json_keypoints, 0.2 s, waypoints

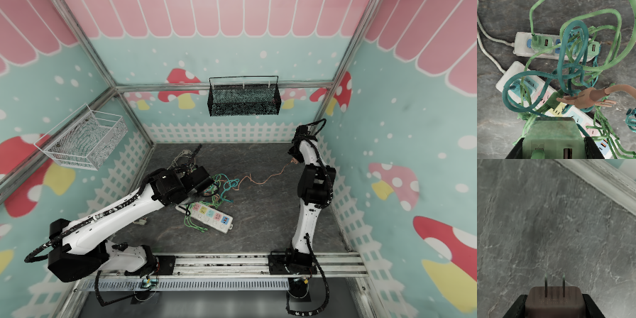R 523 -440 97, 33 -29 -90, -80 -59 -10, 40. L 229 113 217, 45 11 -89, 24 -97 0, 40. Camera -58 -76 795, 63 0 -77, -1 -100 0
{"right": {"points": [483.6, -405.4, 204.9, 546.7, -422.6, 99.8, 498.6, -458.3, 94.1]}, "left": {"points": [175.0, 99.8, 323.0, 236.0, 84.1, 216.6, 221.8, 142.6, 216.8]}}

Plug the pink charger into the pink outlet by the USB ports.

{"right": {"points": [493.1, -408.1, 196.3, 549.1, -441.8, 95.1, 533.8, -454.5, 92.9]}, "left": {"points": [177.4, 96.9, 268.9, 229.8, 96.0, 160.5, 226.8, 115.7, 160.7]}}
